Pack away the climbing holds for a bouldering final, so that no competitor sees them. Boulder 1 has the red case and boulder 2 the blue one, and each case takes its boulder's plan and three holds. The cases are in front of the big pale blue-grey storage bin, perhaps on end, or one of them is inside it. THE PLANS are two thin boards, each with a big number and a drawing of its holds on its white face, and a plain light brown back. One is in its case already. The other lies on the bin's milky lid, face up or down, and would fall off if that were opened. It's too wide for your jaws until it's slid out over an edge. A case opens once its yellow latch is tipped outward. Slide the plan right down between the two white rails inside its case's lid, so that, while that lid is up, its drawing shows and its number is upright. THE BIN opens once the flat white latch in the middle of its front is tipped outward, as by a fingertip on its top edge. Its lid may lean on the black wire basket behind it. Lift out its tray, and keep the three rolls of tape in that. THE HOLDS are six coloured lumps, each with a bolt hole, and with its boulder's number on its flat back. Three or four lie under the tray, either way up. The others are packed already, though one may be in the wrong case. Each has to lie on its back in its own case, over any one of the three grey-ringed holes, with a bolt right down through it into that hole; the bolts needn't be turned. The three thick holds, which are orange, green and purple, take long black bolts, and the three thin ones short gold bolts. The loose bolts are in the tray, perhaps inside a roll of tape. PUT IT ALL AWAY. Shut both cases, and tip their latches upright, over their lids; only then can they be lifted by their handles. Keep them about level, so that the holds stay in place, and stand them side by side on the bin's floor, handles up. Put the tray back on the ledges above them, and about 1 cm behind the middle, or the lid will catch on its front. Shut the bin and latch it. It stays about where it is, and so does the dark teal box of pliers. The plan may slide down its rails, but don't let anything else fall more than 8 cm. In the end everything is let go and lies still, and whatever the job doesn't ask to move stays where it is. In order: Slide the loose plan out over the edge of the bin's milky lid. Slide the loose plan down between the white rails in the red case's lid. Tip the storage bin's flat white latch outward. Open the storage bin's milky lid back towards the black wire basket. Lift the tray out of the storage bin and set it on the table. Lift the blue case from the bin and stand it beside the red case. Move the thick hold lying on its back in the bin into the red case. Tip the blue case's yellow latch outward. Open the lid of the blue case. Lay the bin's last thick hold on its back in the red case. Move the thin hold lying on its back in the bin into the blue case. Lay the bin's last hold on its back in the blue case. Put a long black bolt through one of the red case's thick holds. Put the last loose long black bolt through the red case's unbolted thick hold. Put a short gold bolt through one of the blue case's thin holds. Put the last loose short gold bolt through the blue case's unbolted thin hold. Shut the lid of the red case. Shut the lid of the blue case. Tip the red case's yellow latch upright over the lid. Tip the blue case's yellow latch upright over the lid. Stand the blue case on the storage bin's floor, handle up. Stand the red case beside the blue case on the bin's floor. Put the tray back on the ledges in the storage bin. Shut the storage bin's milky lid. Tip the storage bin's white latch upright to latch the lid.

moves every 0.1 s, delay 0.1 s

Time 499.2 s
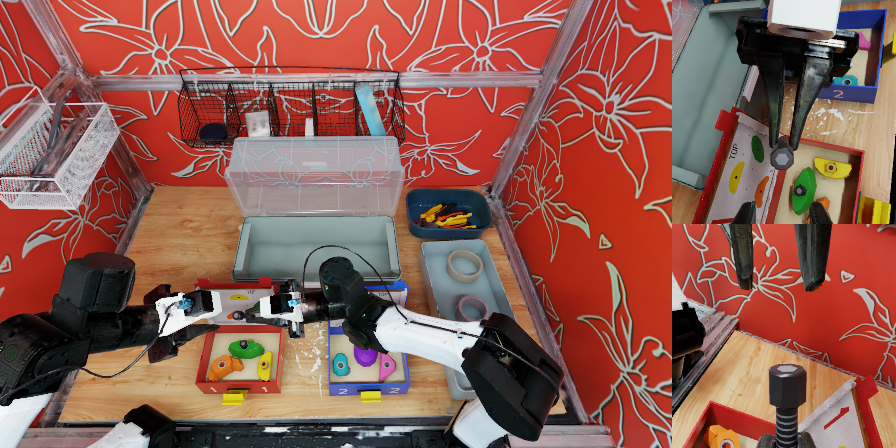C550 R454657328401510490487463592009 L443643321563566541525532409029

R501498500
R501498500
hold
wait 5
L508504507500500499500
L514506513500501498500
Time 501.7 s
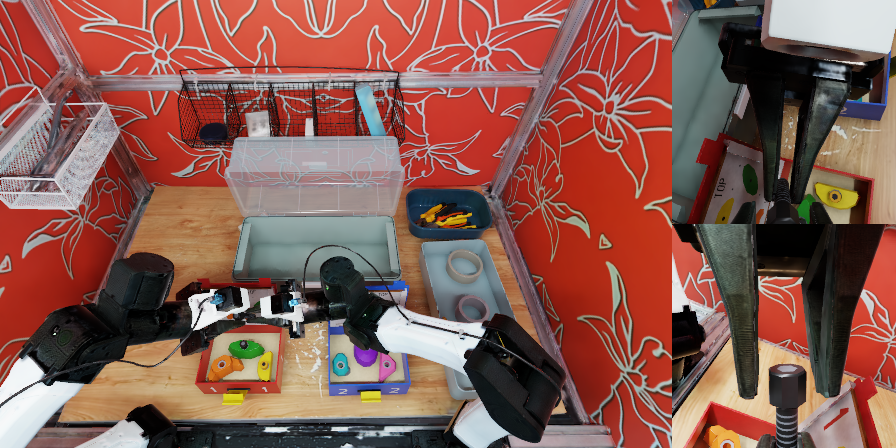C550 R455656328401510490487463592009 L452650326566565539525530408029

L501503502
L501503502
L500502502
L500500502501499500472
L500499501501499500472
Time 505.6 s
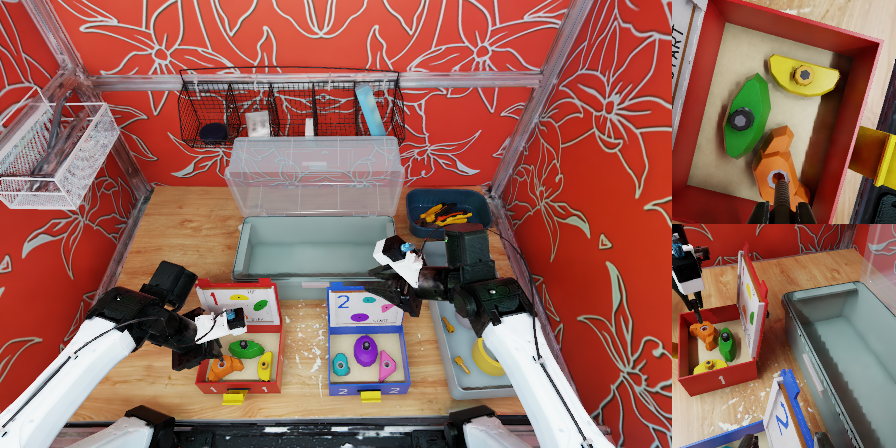C550 R511647341414540530531497595025 L433687324536593508525498403015

R529500497489508495500 L498500502
R530503497488509494500 L497501500
R534508499485511493500 L496502498
R528507501488509494500 L496502498
R530510502488510493500 L497502498
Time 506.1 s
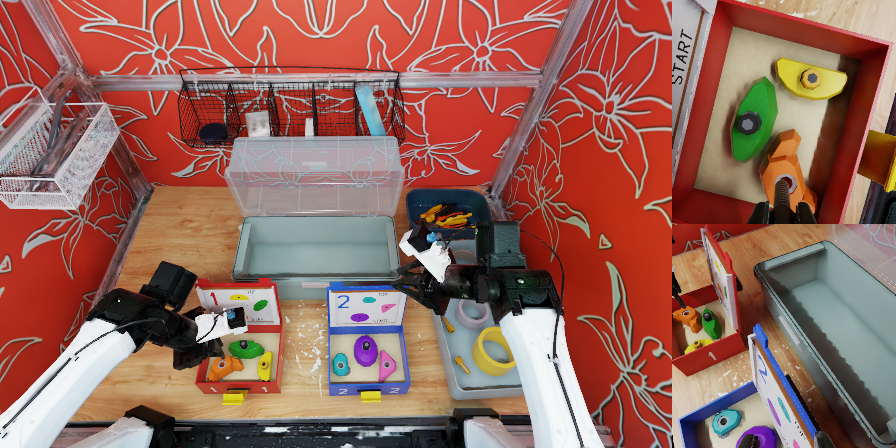C550 R523646342421549537545505589025 L434687325536593510525501403015

R532514501487512492500 L498501497
R540518504485515491495 L498501497
R542522505485516490495 L499501497
R529518502488510493500 L499500498
R526522502488510492500
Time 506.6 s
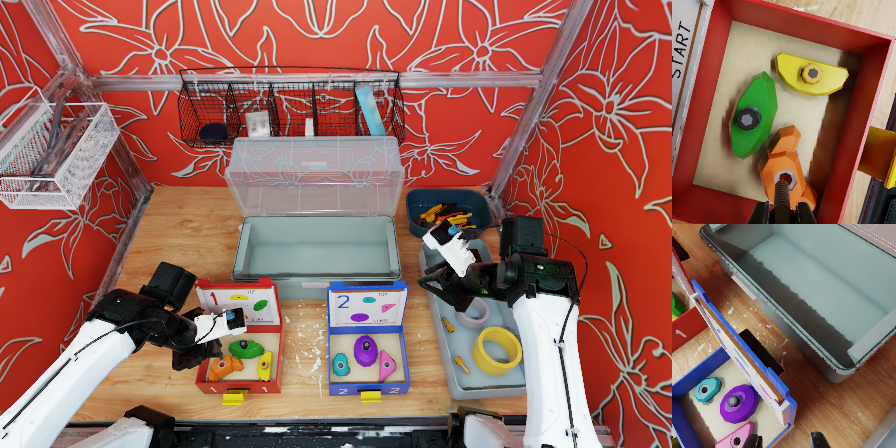C550 R539652345436563544564513575022 L433688325535593510525500403015

R528524503487511491500
R525521503489510493500
R526527504487511493500
R527532504485512493500
R523531502486511494500
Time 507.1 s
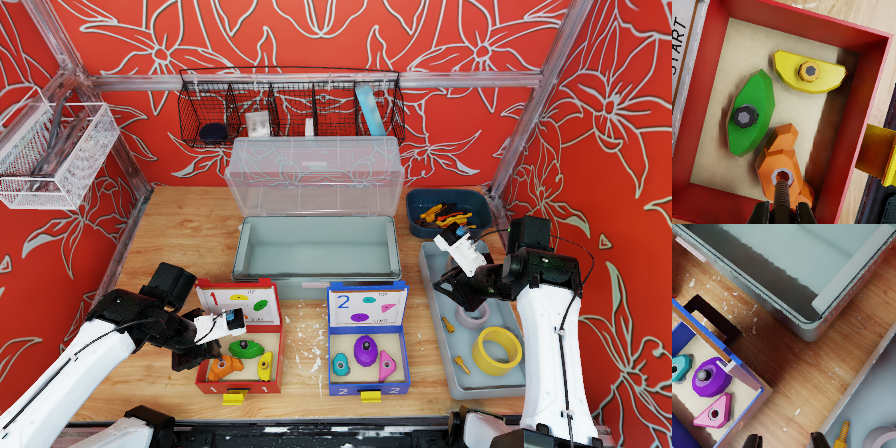C550 R548659347449574543575513565021 L433688324535593509526500403015

R525536504485512494500
R526538504485513493500
R523533505487512494500
R523536505486513493500
R524537506486514493500
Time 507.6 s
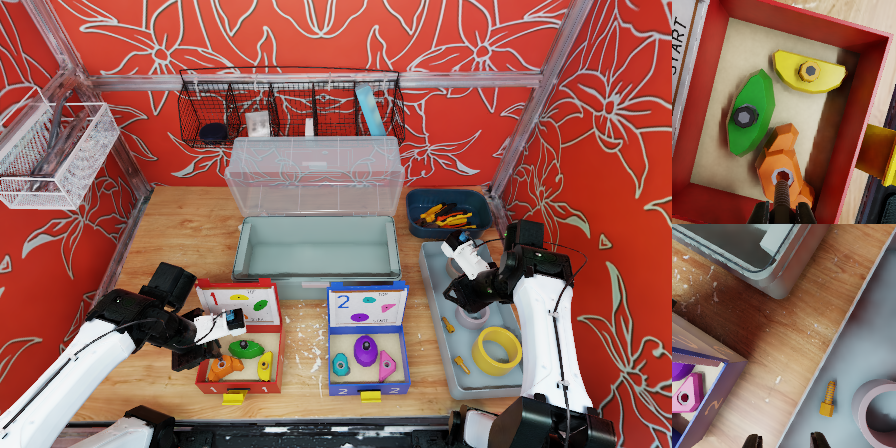C550 R556671348462585537584516552021 L433688324535593509526500403015

R520533504487512494500
R518534504487512494500
R516531503489511495500
R515530502489510495500
R511525501491508496500
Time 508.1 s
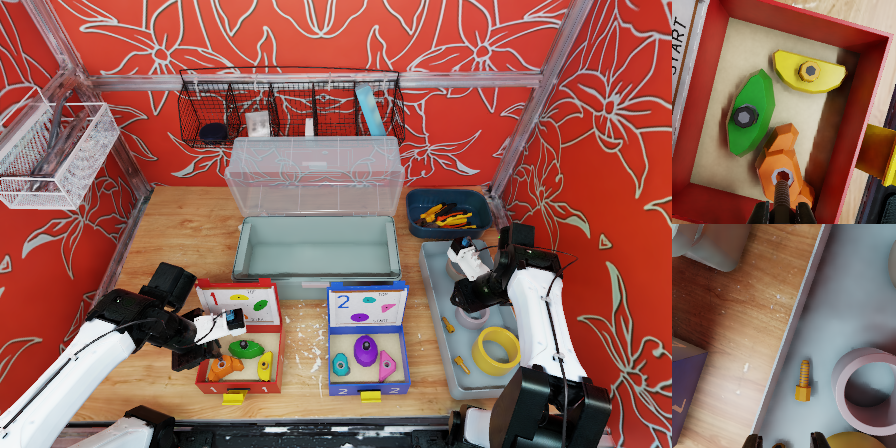C550 R563683350474592529592515536021 L433688324535593509526500403015

R506522501493505498500
R502520500495503499500
R500519500496501500500
R499517499497500501500
R498516500
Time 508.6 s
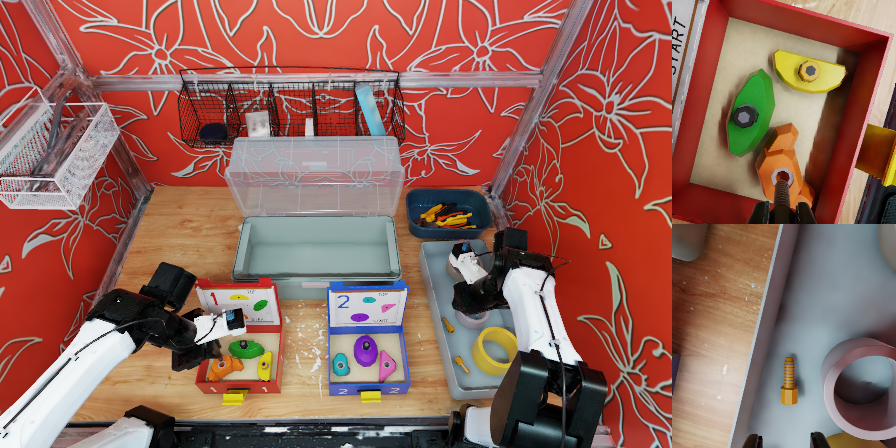C550 R565689351479594526594513530021 L433688324535593509526500403015

R498515500497500501500
R498515500497500501500
R498514499497500501500
R498512498496500501500
R498509498496500501500
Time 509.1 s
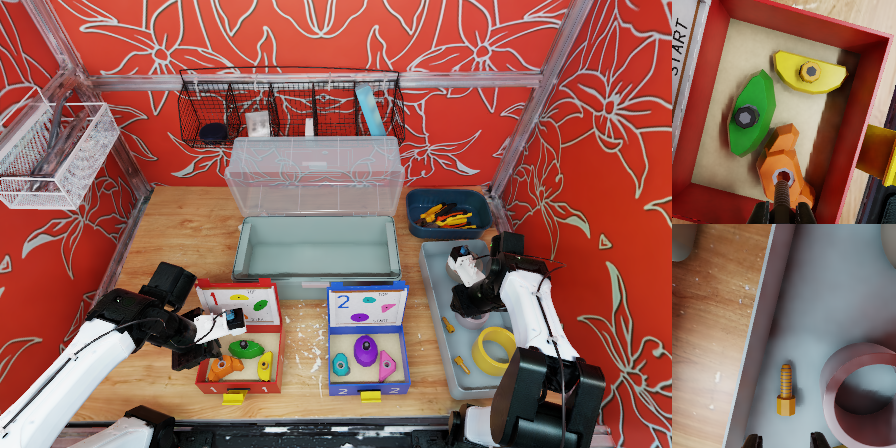C550 R565692352479594527595513530021 L433688324535593509526500403015

R497507498496499501500
R497506497497499501500
R498506497497499501500
R498506497496499501500
R498506497496499501500
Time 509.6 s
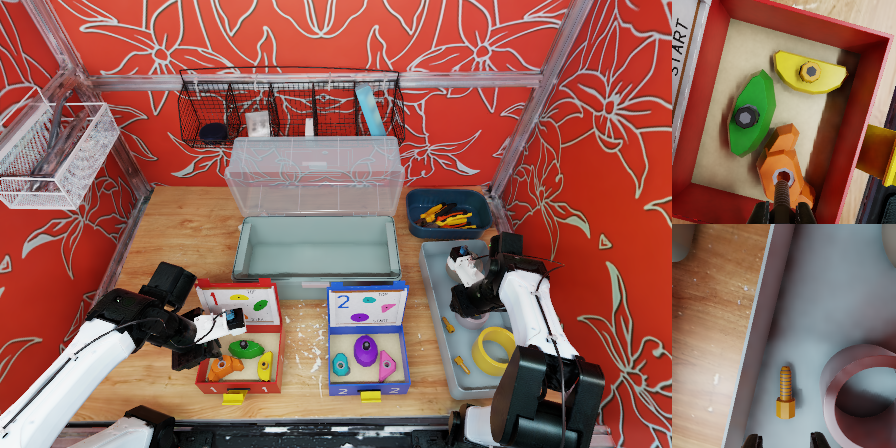C550 R565693352479594527595513530021 L433688324535593509526500403015

R498504497497499501500
R499501497
R499500498
R499499498
hold
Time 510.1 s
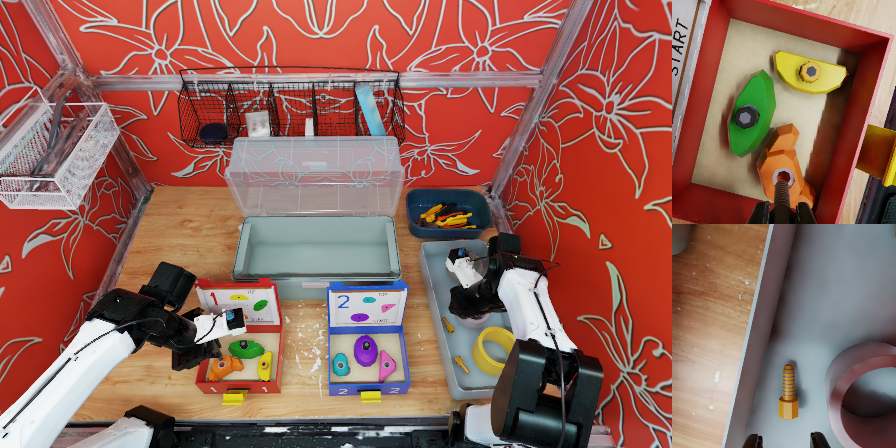C550 R565695351478595524594514530021 L433688324535593509526500403015

hold
hold
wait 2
R499505501 L500504501
R497512501 L500507502
R497512500 L500510500
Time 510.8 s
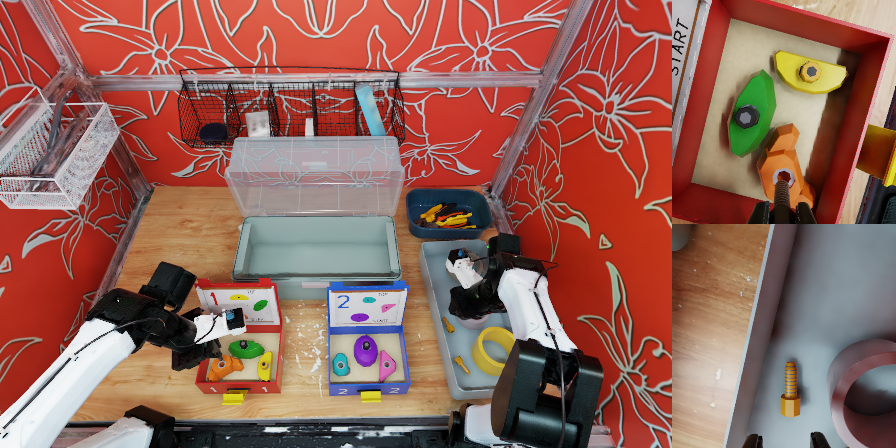C550 R565695351478595523594515530021 L433688324535593509526500403015

R497509499 L499513498500499500490
R500503502 L499513496
R500501503 L498510495
R501508507 L499506497
R501517511 L499506497
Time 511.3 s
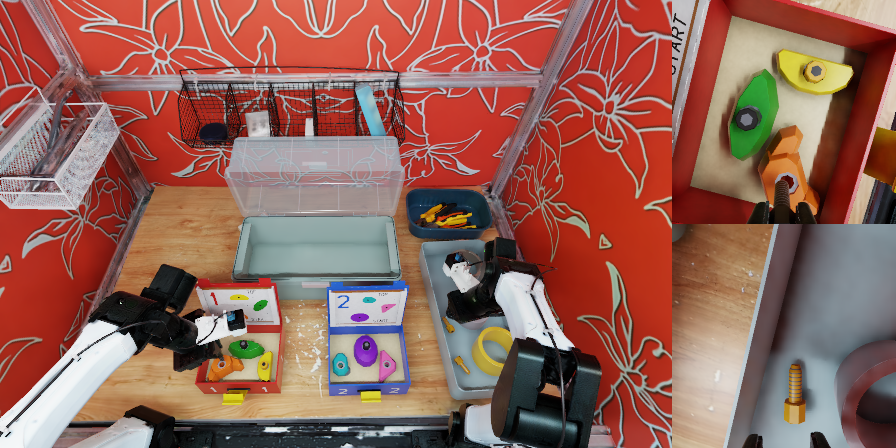C550 R564698350478595522594515531021 L433690325535593510526501403015

R500525510 L499506496
R499530508 L499506496
R499528506 L499505497
R500525507503502500500 L499503498
R500522506503502500500
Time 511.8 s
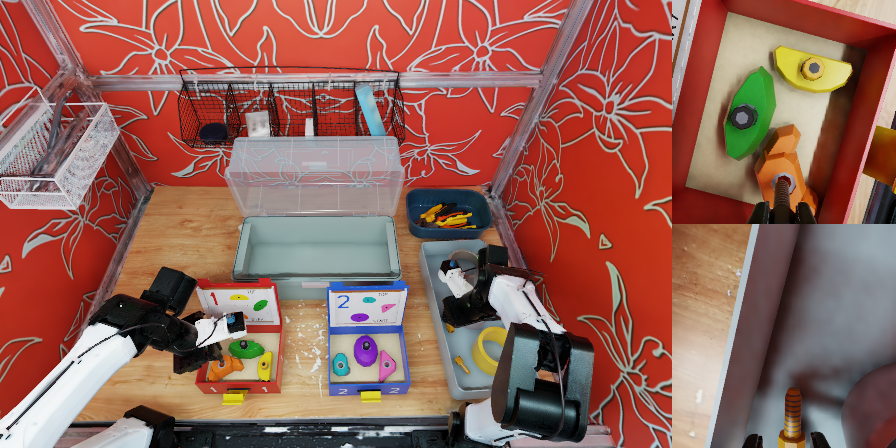C550 R563707351477595521594515531021 L432691324535593510526501403015

R500519506503502500500
R500516505502502500500
R500515504
R500511503
R499508501
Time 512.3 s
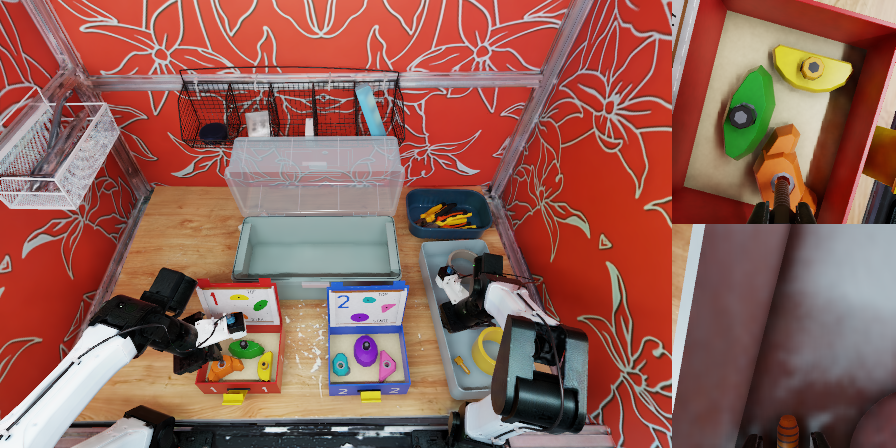C550 R563713352477595523594515531021 L432691324535593510526500404015

R499507501
R499507500
R499507499
R499507499
R499507499500501500479
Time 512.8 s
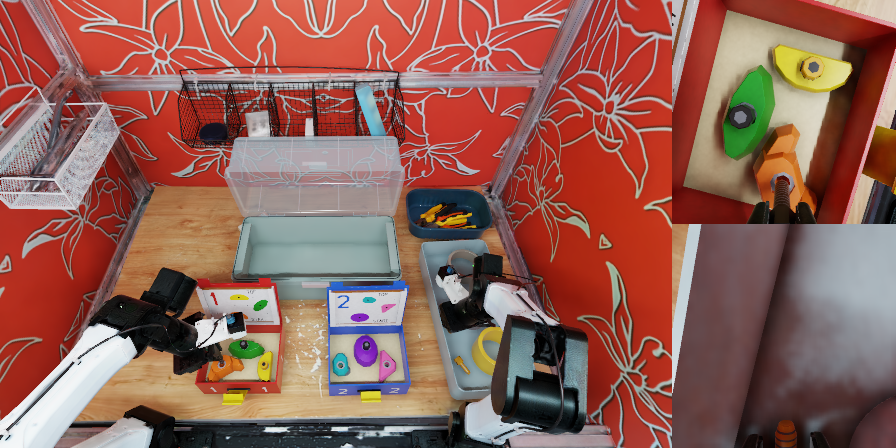C550 R563713352478594524594514531021 L432691324535593510526500404015

R499507499499501500479
R499506497498501500492
R499506496498501500492
R499506496498501500492
R499506496
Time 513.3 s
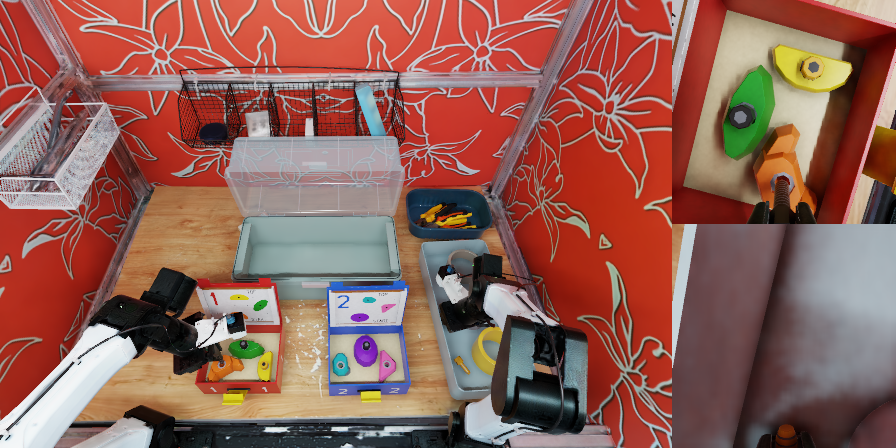C550 R563713353478594526594514530009 L432691324535593510526500404015

R499506496
R499506496
R499506496
R499499493
R499492491
R500482492
R502471494
R504462498
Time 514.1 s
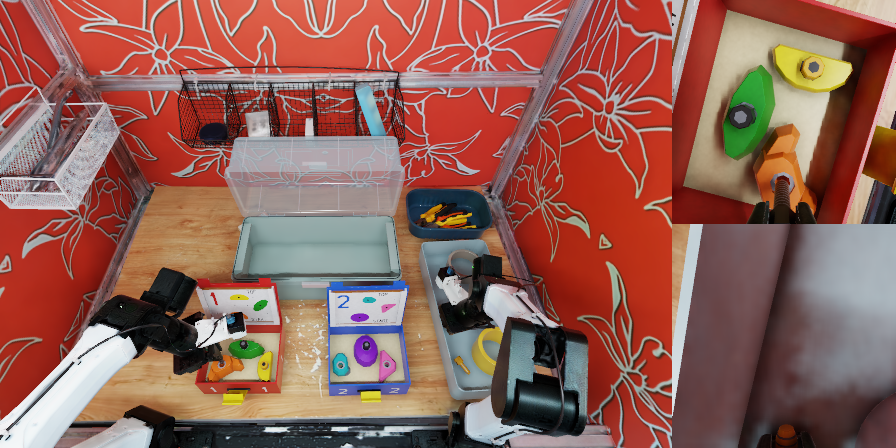C550 R562713351477595523594515530009 L432691324535593510526500404015

R505457503
R505461501
R504472498
R504476497
R505477498
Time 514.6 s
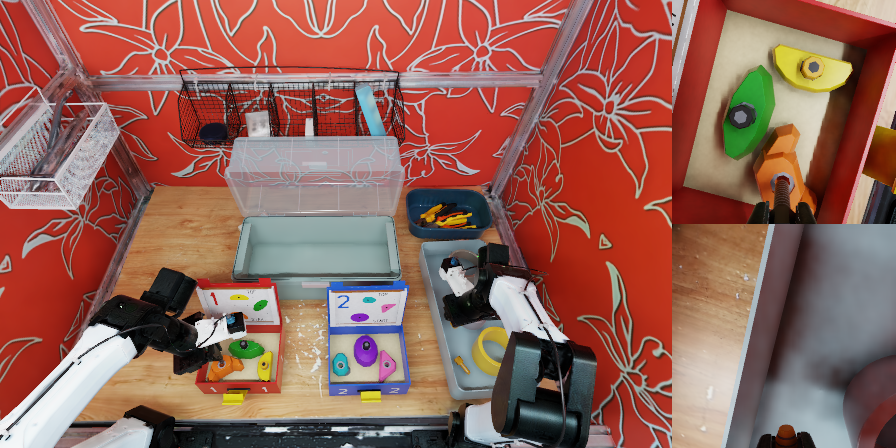C550 R562703351477595522594515530009 L432691324535593510526500404015

R505475500
R505474502504500499492
R506475502504500499492
R506476502503500499492
R506476502503499499492
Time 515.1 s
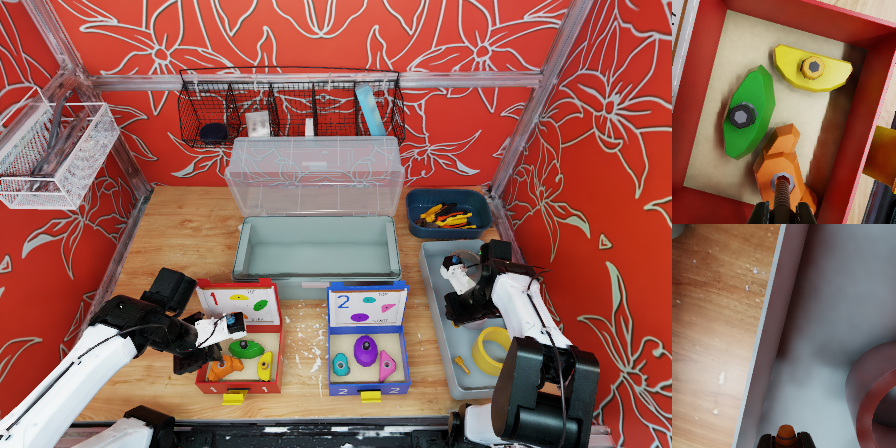C550 R562699350477595521594516529009 L432691324535593510526500404015

R505478502504499499492
R505481502504499499492
R504484502504500499492
R504484503504500499492
R505484504504500499492
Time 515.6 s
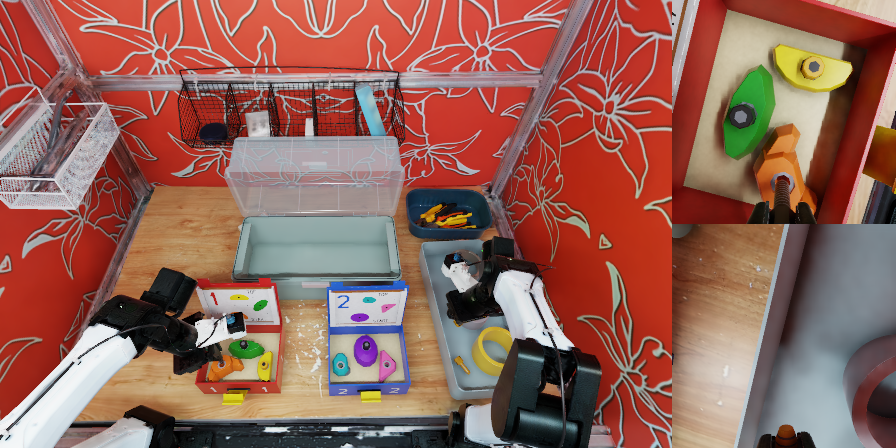C550 R563697349477595520594517530009 L432691324535593510526500404015

R505484504505500499492
R504487504504500499492
R502493502
R500498500
hold
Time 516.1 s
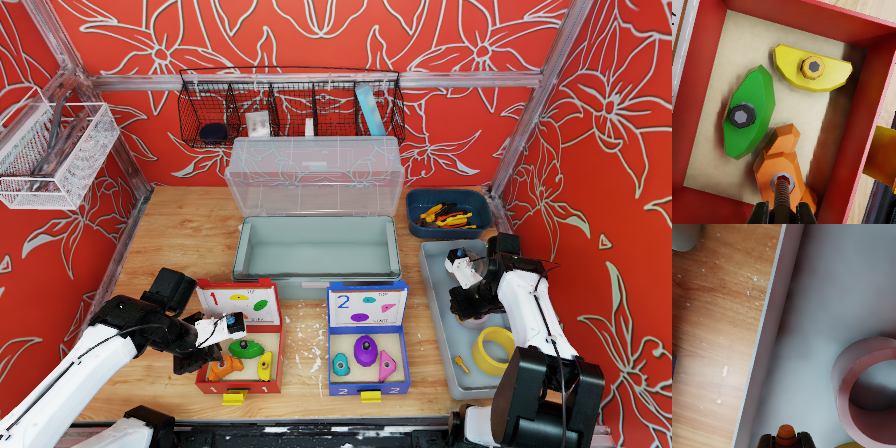C550 R564693350478595524594514530009 L432691324535593510526500404016

hold
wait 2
L500502500
L499504501
L498506501
L498506502
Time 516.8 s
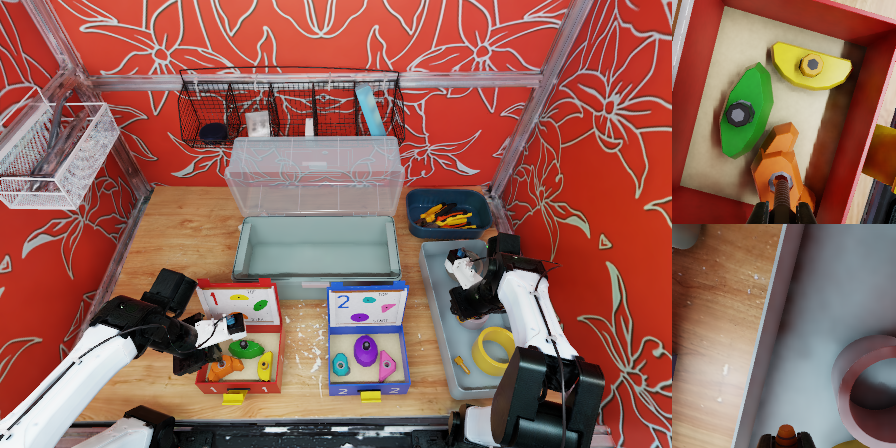C550 R564693350478595523594514530009 L432692324535593509527500404016

L499506502
L499506502
L500509502502502499490
L500511500
L501510500
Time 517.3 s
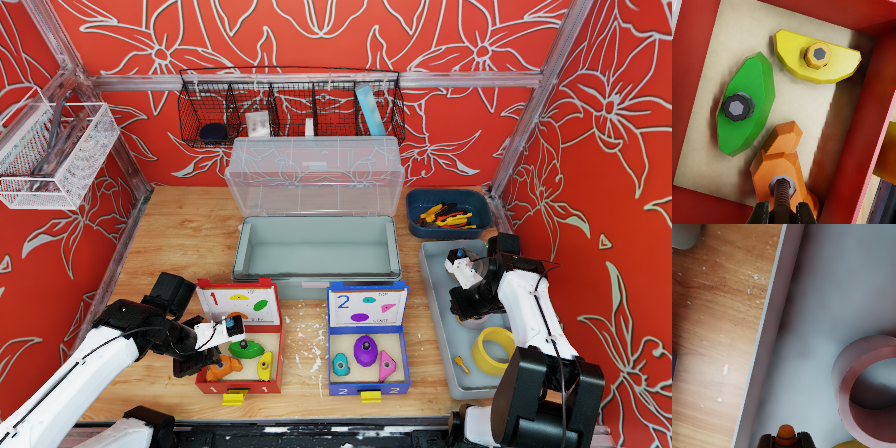C550 R564693350478595524594514530009 L431696323534594509528499404016

L499505501
L497500502
L498501502
L500504501
L502507500
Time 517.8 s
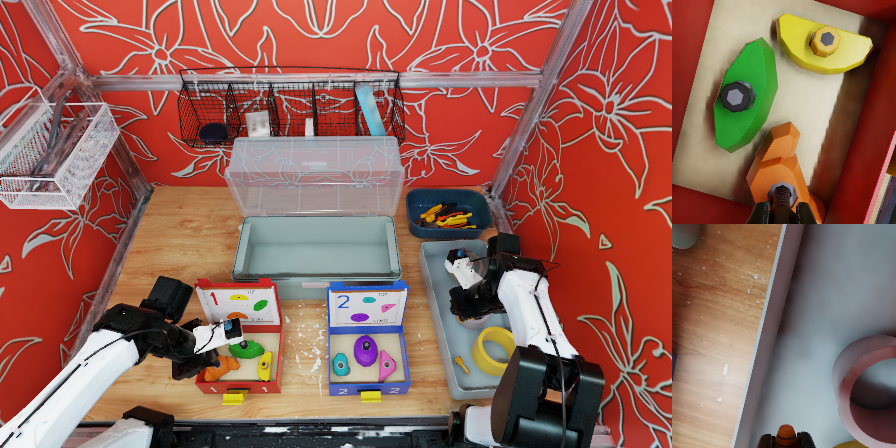C550 R564693350478595523594515530009 L429698323534594510528500404016

L503507500
L503504501
L503501501
L503499501
L503499501
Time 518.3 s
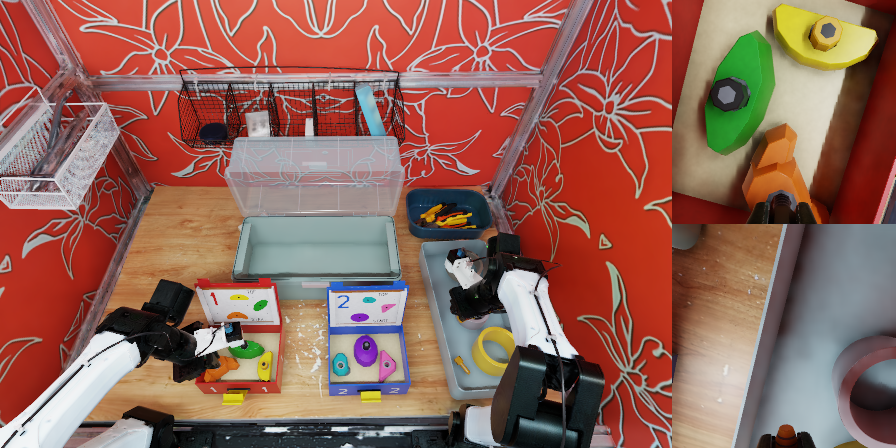C550 R564693350478595523594515530009 L429700323534594510528500404016

L503499501
L503499501
L503499501
L503499500
L503499500
L503499500
L502499500
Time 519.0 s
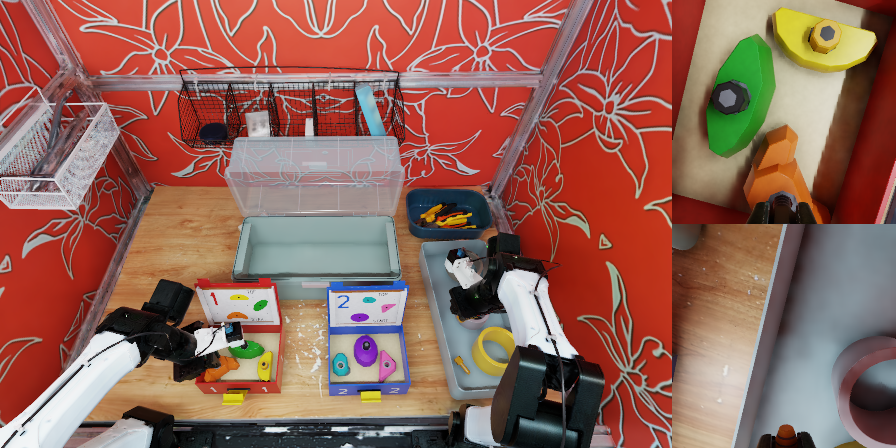C550 R564693350478595523594515530009 L429700323534593510527501404016

hold
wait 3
L501499500
L502498501
L502499501
L501498501
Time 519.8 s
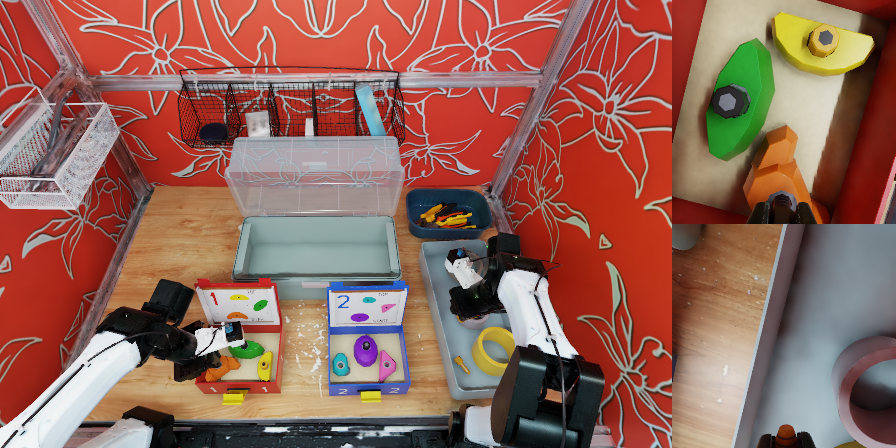C550 R564693350478595523594515530009 L430700324535593510526500404016

L501498501
L501498501
L501498501
L501498502
L500498502
L500498502
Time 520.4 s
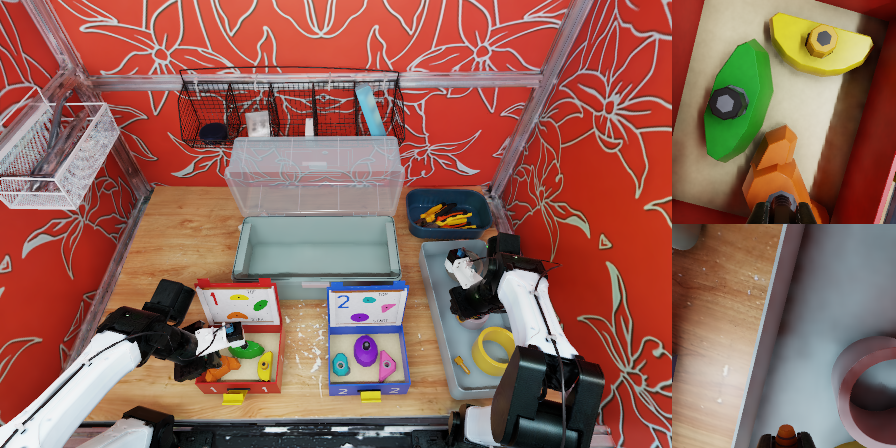C550 R564693350478595523594515530009 L430700323535593509526500403016

L500498502
L500498502
L500498502
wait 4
L500501500
L500502500
L499503499
L499504499
L499505498
L499506498
L499508498
L498510497
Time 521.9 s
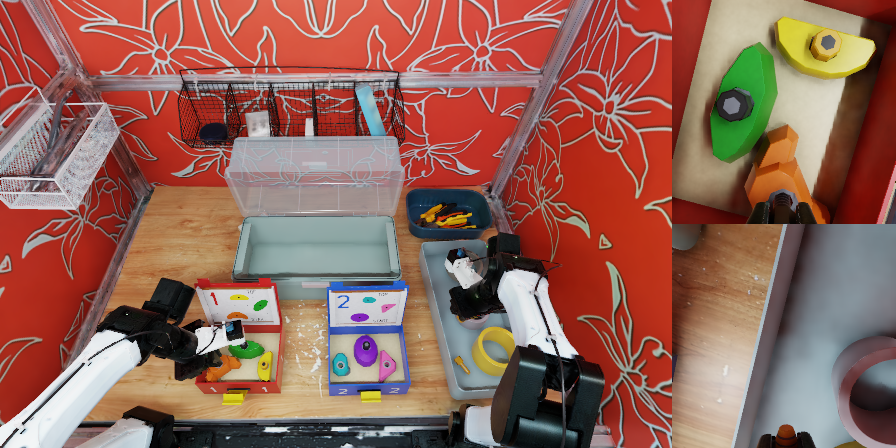C550 R564693350478595523594515530009 L430700324535593510527500404016

L499512497
L500514497
L500514498
L500513498
L499510498
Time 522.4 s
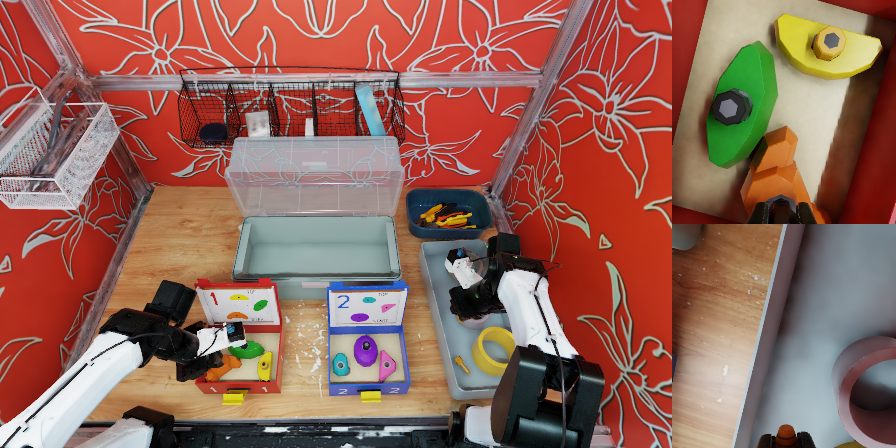C550 R564693350478595523594515530009 L430702324535593510526501404016

L499508499
L500508499
L500508499
L500508499
L499505500
L499503500
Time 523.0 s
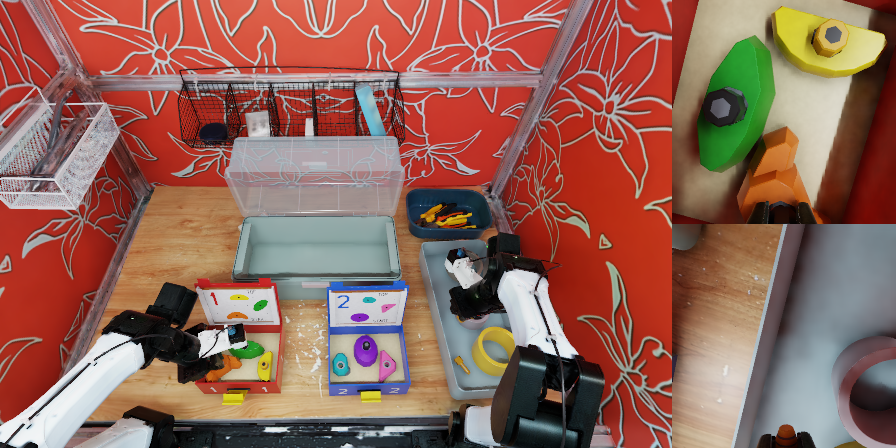C550 R564693350478595523594515530009 L430703324535593510527500404016

L499502500
L499502499
hold
L499502499
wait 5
R496497501499501501492 L500502499500500501515
R492494502498502502492 L500502499500500501515
R489491505497503503492 L499502499500500501513
R487490505496503504492 L497501496
